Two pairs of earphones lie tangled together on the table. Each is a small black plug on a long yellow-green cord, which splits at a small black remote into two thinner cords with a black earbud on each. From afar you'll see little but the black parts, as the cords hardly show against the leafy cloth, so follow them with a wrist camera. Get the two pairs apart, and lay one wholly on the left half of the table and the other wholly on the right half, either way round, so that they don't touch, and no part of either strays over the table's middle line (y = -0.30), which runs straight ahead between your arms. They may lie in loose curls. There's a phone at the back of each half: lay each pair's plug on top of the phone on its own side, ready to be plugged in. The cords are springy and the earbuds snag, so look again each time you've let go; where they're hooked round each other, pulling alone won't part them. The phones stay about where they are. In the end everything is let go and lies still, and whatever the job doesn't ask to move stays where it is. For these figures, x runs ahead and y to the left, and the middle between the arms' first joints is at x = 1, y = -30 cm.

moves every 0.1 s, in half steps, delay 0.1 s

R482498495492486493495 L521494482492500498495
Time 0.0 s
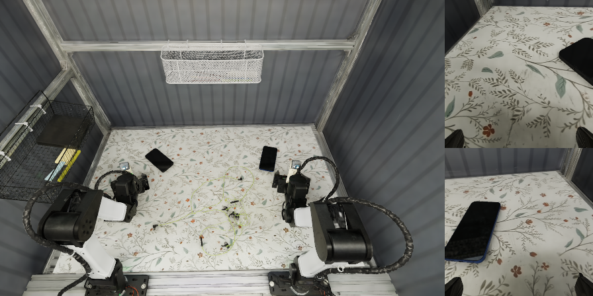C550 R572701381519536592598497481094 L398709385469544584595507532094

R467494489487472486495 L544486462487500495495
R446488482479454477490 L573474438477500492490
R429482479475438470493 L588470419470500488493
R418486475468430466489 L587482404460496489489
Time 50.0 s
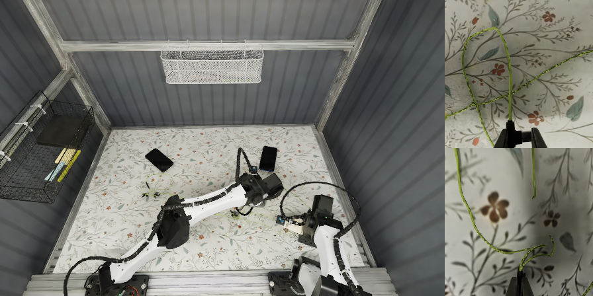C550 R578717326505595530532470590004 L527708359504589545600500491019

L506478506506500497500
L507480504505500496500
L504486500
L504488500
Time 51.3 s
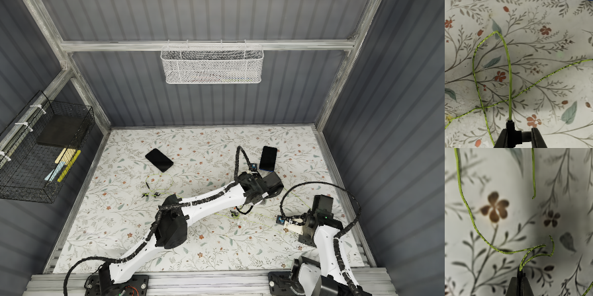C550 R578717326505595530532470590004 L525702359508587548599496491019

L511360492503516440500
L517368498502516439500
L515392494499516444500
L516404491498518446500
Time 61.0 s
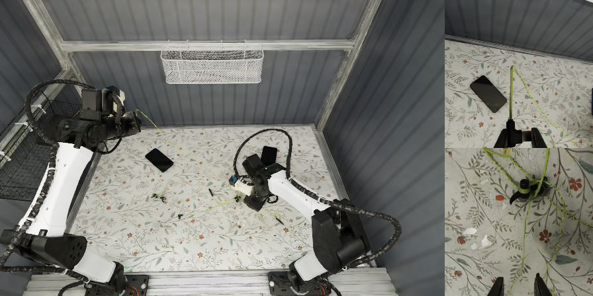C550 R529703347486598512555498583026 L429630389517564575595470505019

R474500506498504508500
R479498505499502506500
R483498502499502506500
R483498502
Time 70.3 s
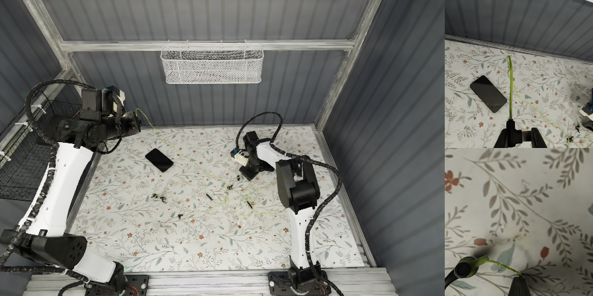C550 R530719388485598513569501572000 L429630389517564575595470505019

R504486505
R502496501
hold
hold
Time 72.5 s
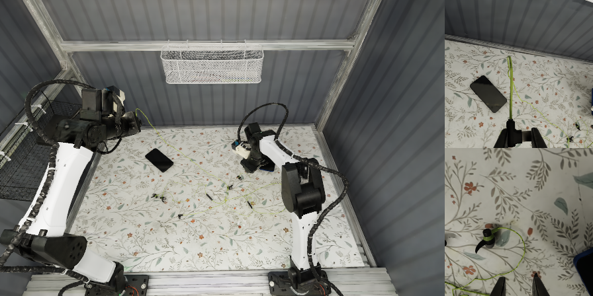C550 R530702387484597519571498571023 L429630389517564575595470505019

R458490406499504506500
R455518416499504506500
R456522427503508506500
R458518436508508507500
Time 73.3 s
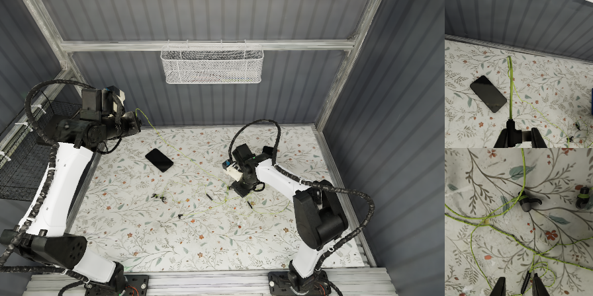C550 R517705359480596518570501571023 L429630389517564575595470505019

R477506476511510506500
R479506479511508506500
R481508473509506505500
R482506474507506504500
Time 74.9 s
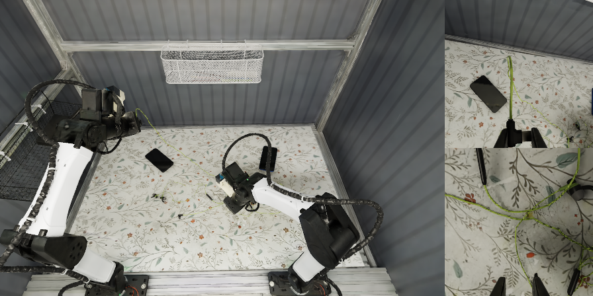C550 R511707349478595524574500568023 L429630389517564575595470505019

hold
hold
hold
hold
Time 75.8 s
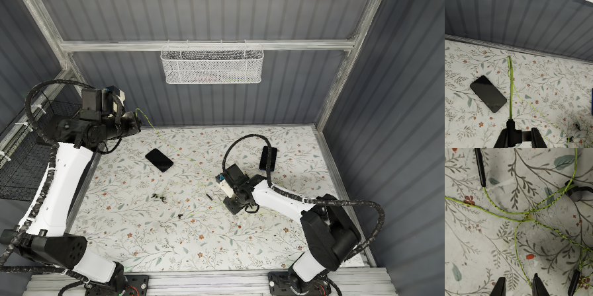C550 R510708349477594527574499567023 L429630389517564575595470505019

R471570519496488498500
R480564512498490499500
R486550508500490500500
R491534504499492502500
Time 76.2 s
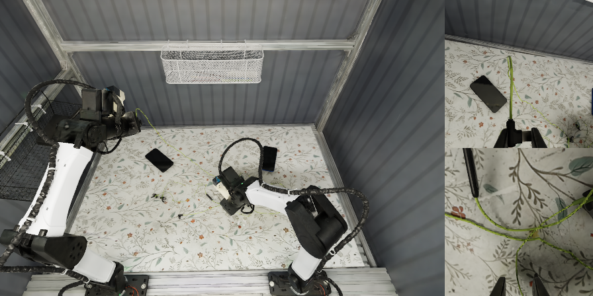C550 R508717351478594525572499569023 L429630389517564575595470505019

R491526504499494502500
R493522501497494501495
R496520498496494500495
R497518496494494499494
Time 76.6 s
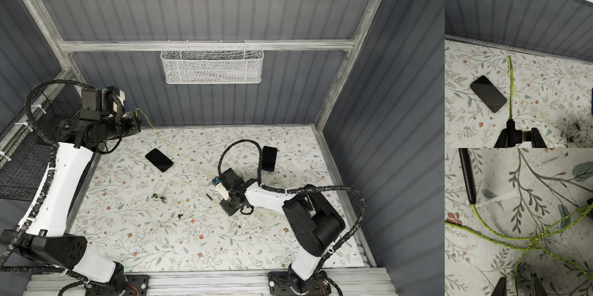C550 R507718353476593527572498569019 L429630389517564575595470505019

R498520495494494499494
R498520495494494499494
R498514495496496498495
R499506497498498499495
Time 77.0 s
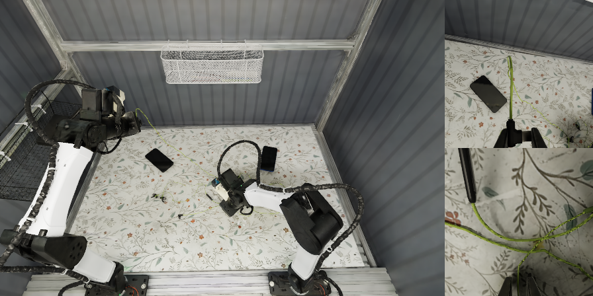C550 R507720352477594525571499571011 L429630389517564575595470505019

R500502500500500500495
R500500500500500500495
R500502500500500500495
hold
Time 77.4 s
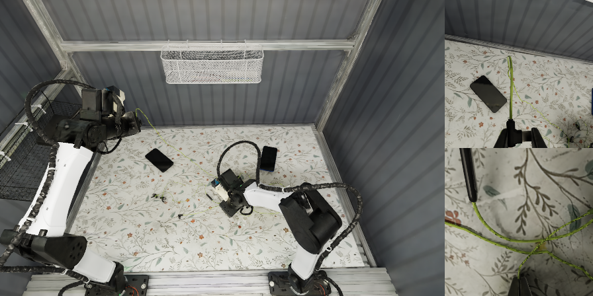C550 R507720352476594525570499571001 L429630389517564575595470505019

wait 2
R501500498498500499507
R496480498
R491460500
R465448510
R437440522
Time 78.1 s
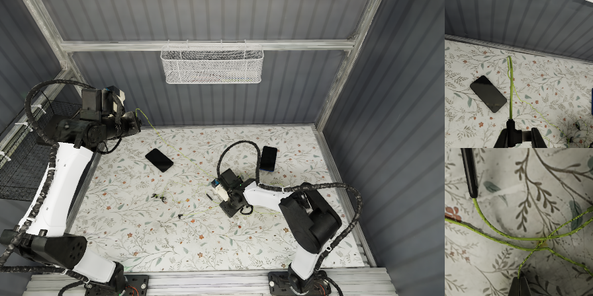C550 R506718352477595523570499572001 L429630389517564575595470505019

R444454519
R452460517
R460456514496506495500
R463428521497506496500
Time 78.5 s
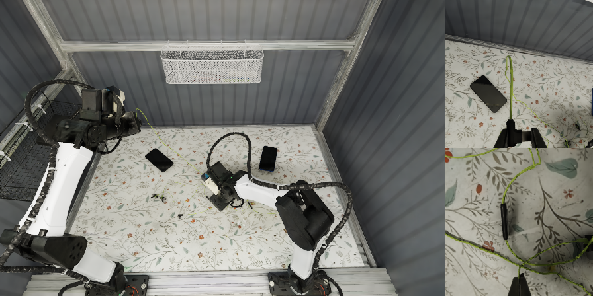C550 R495711356475594523568500573001 L429630389517564575595470505019

R476408519501506498500
R503400511499506497500
R519402503497506494500
R527398501497506494500
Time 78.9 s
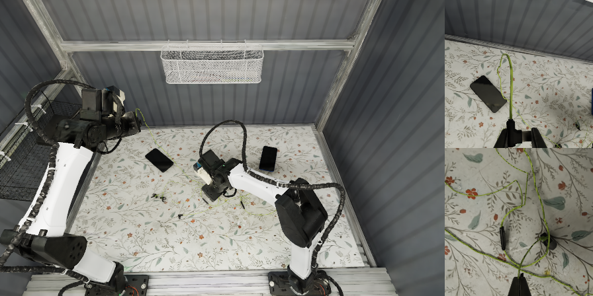C550 R490698359474594524568501573001 L429630389517564575595470505019

R530388500498504495500
R528418499500504496500
R526448494
R522474489
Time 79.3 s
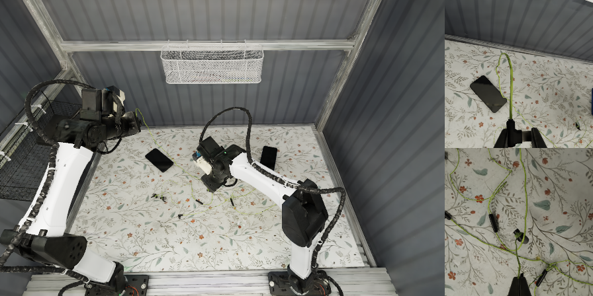C550 R492687360475594523569501572001 L429630389517564575595470505019

R517474494
R513472498
R509472500
R508472502
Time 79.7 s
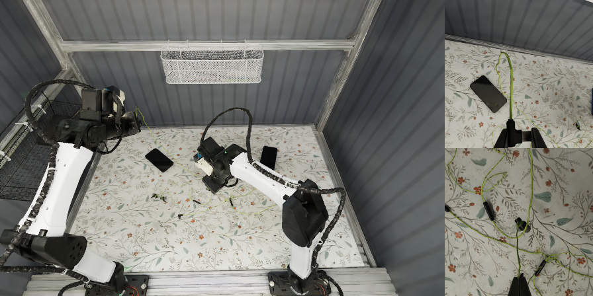C550 R493687359477595521569501572001 L429630389517564575595470505019

R504474505505502503500
R502482505
R500492504
hold
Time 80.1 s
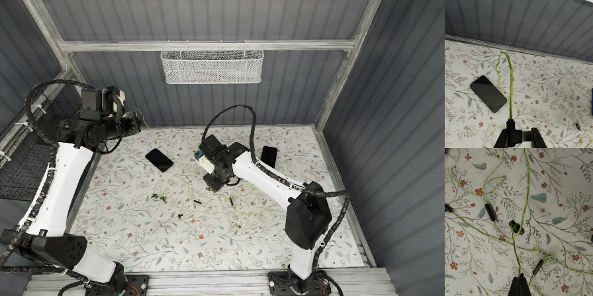C550 R494684359476594524570500572001 L429630389517564575595470505019

hold
hold
hold
hold
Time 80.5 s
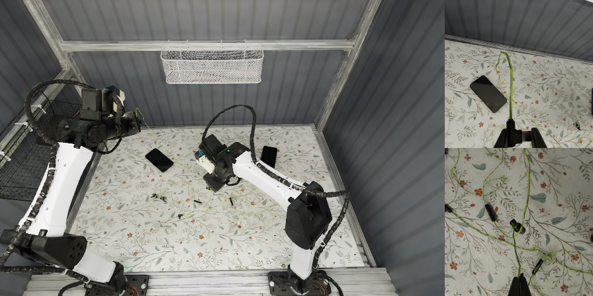C550 R494684359476594524570500572001 L429630389517564575595470505019

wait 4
R476504485500496500500
R452506467500490500500
R436508451500486500500
R425510441498484499500
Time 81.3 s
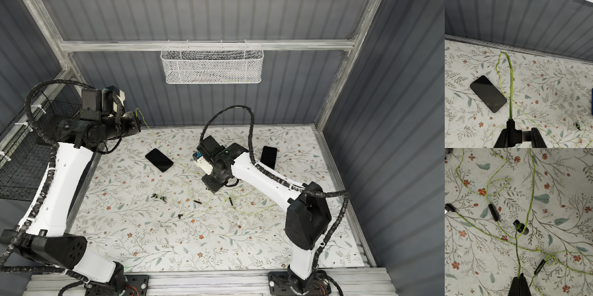C550 R489683355475594523566499575001 L429630389517564575595470505019

R443512434498486499500
R461514430498488499500
R488516427497490496500
R506512430499492497500
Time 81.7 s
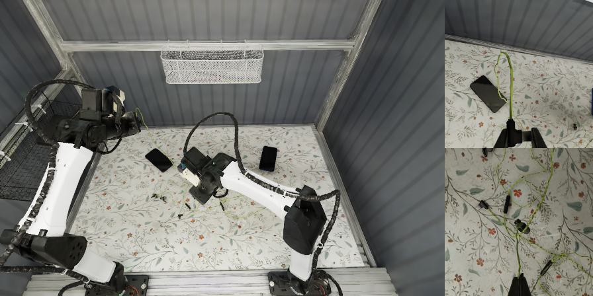C550 R481684344473594520558499581001 L429630389517564575595470505019

R514500441500494500500
R510496465
R508500470501498503500
R508508470
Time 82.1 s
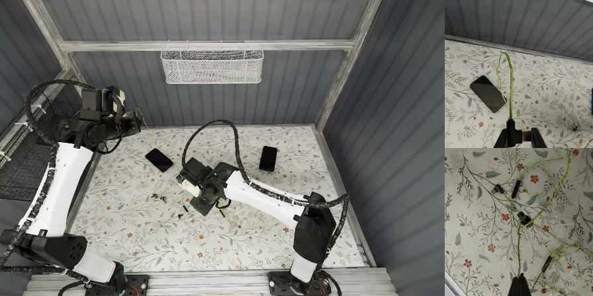C550 R483683338472594520555499583001 L429630389517564575595470505019

R509510466498496499500
R507506472
R507504474
R507506474500498500500
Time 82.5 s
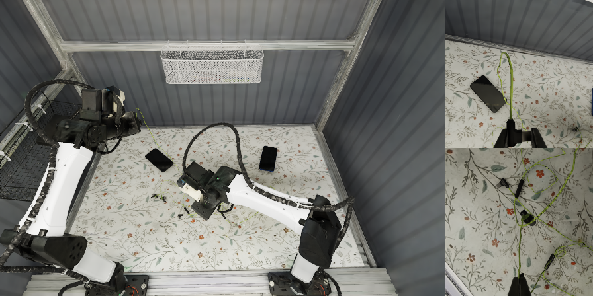C550 R484683334472594519554499584001 L429630389517564575595470505019

R506508473500496500500
R507508474
R505508482
R502508488
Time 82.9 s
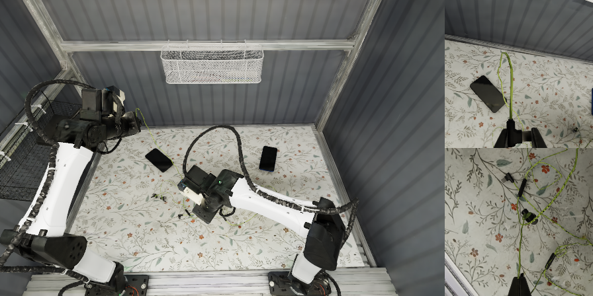C550 R485683331471594518552499585001 L429630389517564575595470505019

R500508491
R500508491
R502508492
R502508492
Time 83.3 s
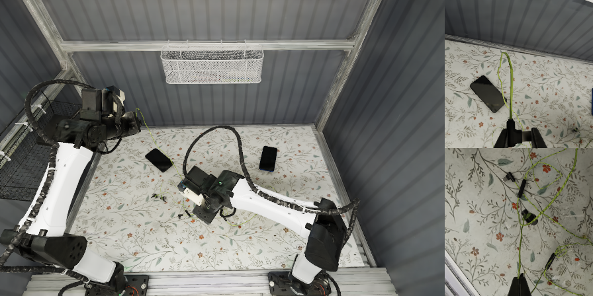C550 R485683331471594518552499585001 L429630389517564575595470505019

R501506494
R499504497
hold
hold
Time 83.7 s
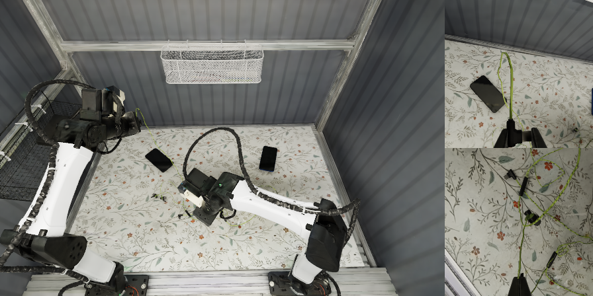C550 R485684330472594518552499585001 L429630389517564575595470505019

hold
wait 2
R499498511505484496500 L501496507502498501500
R496498523509466491500 L500492516504498500500
R493496542518444485500 L500484525509498500500
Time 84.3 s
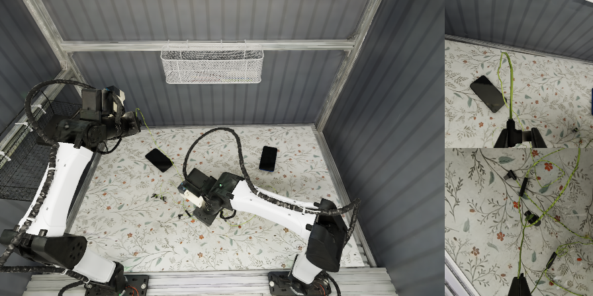C550 R485684330471594518548498588001 L429630389517564575595470505019

R488496555524428481500 L499478536513498501500
R488502562527416476500 L498474540516498500500
R491506561526410473500 L499470543519498499500
R491506561527408472500 L498468545519498499500
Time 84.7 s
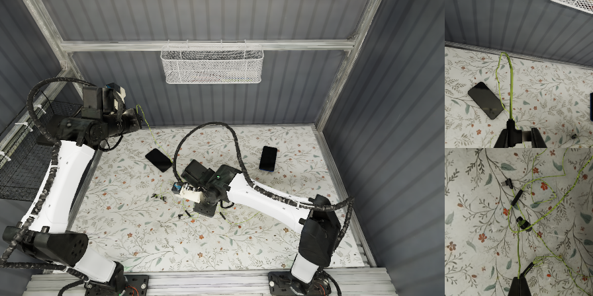C550 R483682339471594520516484597001 L430628393517560579595469503019

R491504561527406472500 L495466545519498499500
R493506558527404472500 L494466547519498499500
R495506559528404470500 L493468546518498501500
R495508559528404470500 L494468544518498501500
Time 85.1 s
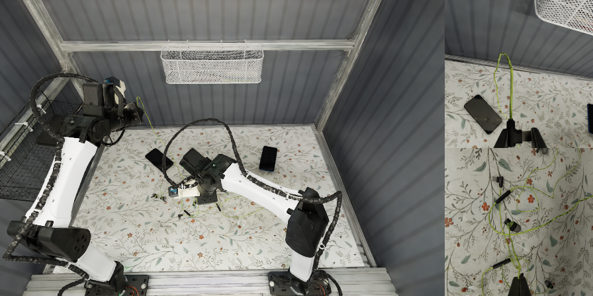C550 R481681349472593523472470591001 L430625398517553583595467501019

R495510559528404470500 L496468544520498502500
R495512559526404469500 L495468543520498502500
R495512559526406469500 L494466544520498502500
R494512552523412471500 L493466542520498502500
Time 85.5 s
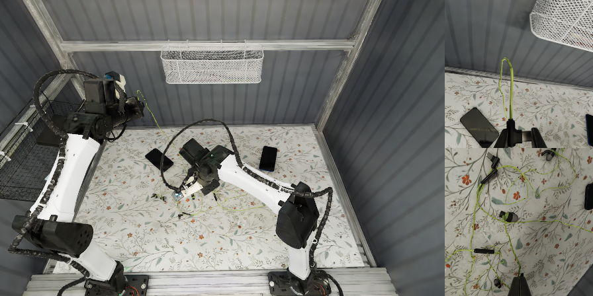C550 R479679359472593525434462565001 L431622404518548586594466499019

R497514546520420472500 L492470539517498502500
R500516532513436477500 L492476530514498503500
R501518523508452482500 L493478526512498502500
R503520511502468485500 L492484518510498503500
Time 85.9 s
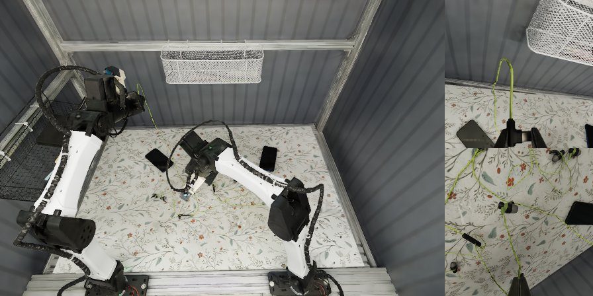C550 R477678365472592527414464536001 L431619407518543589594466498019

R503520504499480490500 L491486516507498504500
R504520502495488493500 L491490513505498503500
R504520502494492494500 L491492513
R504520502494494494500 L491494511
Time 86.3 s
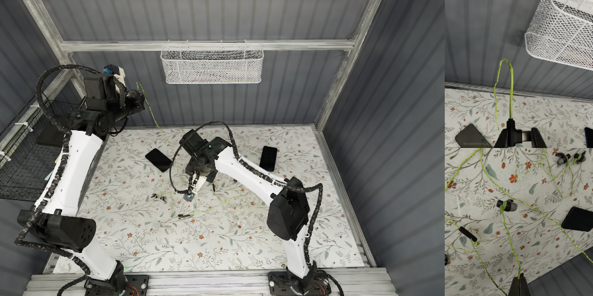C550 R477678366472592527411465530001 L431618408518541589594466497019

R504520502494494494500 L491494511
R502520501493496496500 L492496510
R500514500495498497500 L494496506
R499504497 L496496503
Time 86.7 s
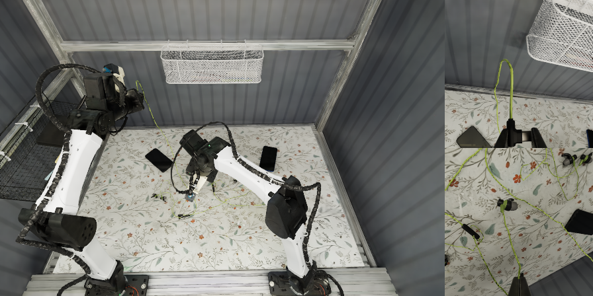C550 R478681366474593524410467529001 L430618409517541590594467497019

R498498499
R498496499
hold
hold
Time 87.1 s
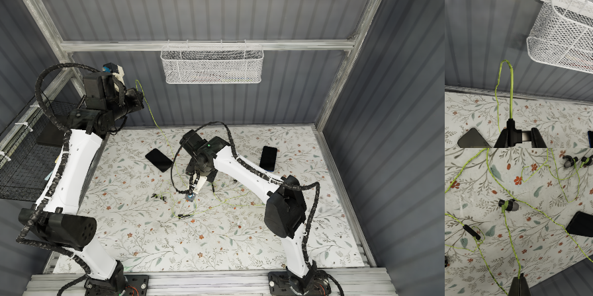C550 R477681366474593524410467529001 L430617409516540590594467497019

hold
R527500488499510502505 L496488500504498500505
R556502478499520502500 L491474500511498501500
R582502468496530503500 L487462499515498502500
R563480480503526506500 L489466499513498501500
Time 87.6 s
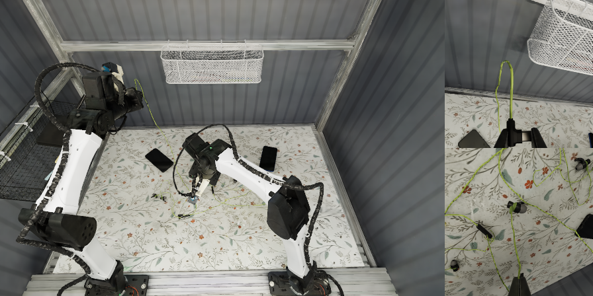C550 R485685362478595520410472535001 L429616410515538591595468497019

R560470487509530509500 L489460494515498502500
R563478485507532508500 L490452492517498502500
R584492476504538505500 L487444491520498502500
R566490484504530505500 L488450489518498501500
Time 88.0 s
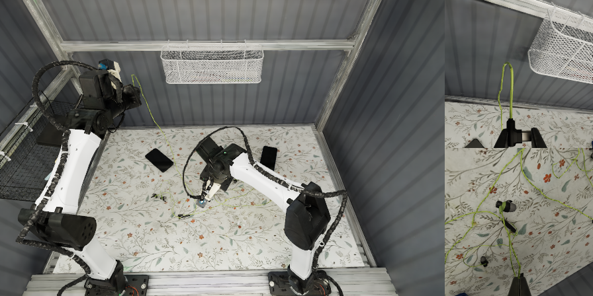C550 R495683358478595523417470546001 L427612411514533593595469497019

R566488484505532503500 L487444486518498501500
R569490483504534505500 L488438484520498502500
R585498474503538504500 L486430481522498501500
R568494480505530503500 L487440482520498502500
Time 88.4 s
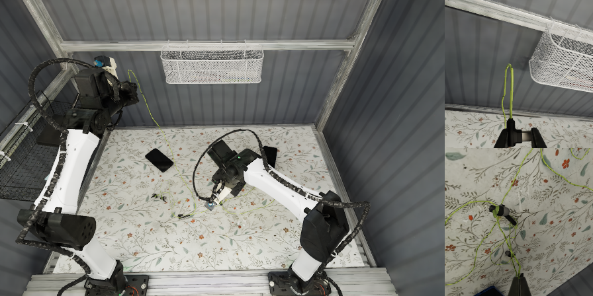C550 R506683354481595525424469558001 L425608412512527595595470496019

R565492481505530503500 L488438480521498500500
R571496480505532503500 L488434480522498501500
R589502471502538501500 L485428478524498502500
R569498479504530502500 L488434477521498500500
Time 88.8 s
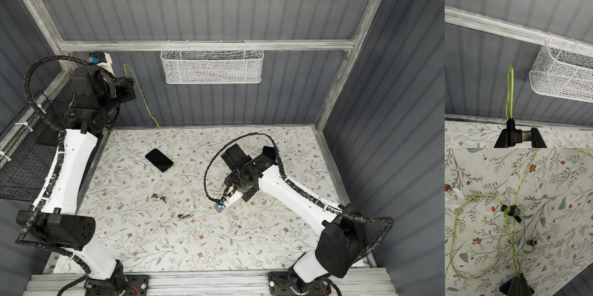C550 R516682351483594528433468567001 L424604413511521597596471495019

R567496478504530502500 L488432475522498501500
R575504473500532500500 L488428475522498501500
R590510465498536499500 L486424476524498502500
R570504472500528500500 L488434475520498502500
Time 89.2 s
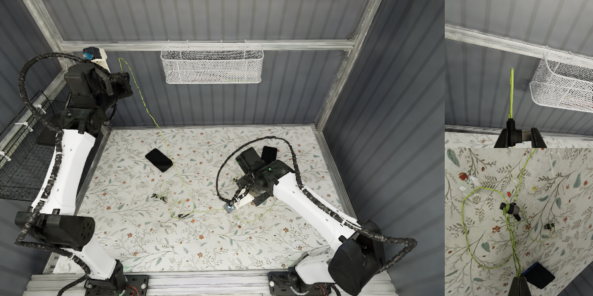C550 R527682348486594531444466576001 L422598413510514599596472495019

R569508470500528500500 L489438478521498500500
R575514468498530499500 L488440480520498502500
R588522464497536501500 L487436479522498501500
R564514471500528500500 L488442480520498502500
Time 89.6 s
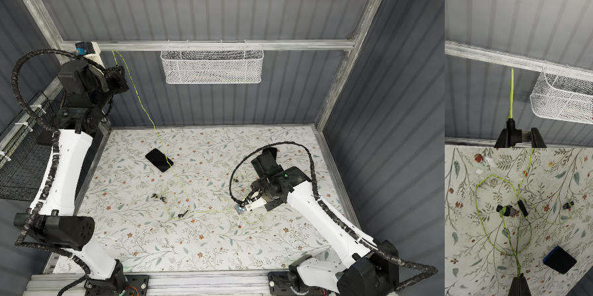C550 R539683344490594532456467584001 L420592413508506599596474494019

R562522470497526501500 L490442481520500502500
R565532470497528501500 L490440481520500502500
R581540465497534501500 L487434482522498501500
R556528474499524502500 L494450485518500501500
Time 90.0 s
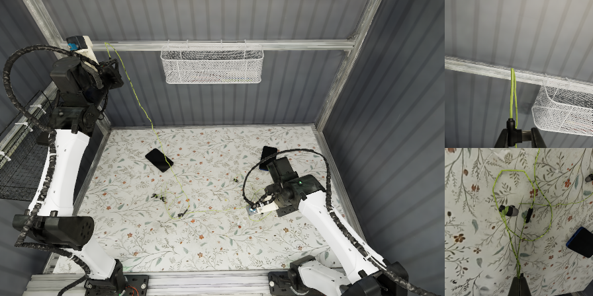C550 R550686339495595532470468590001 L417585412506498600597475494019

R547532478501522503500 L495456488515500502500
R548546479498522504500 L493460492515500502500
R560562474498528504500 L489452494517500502500
R543542485501520503500 L493466496512500502500
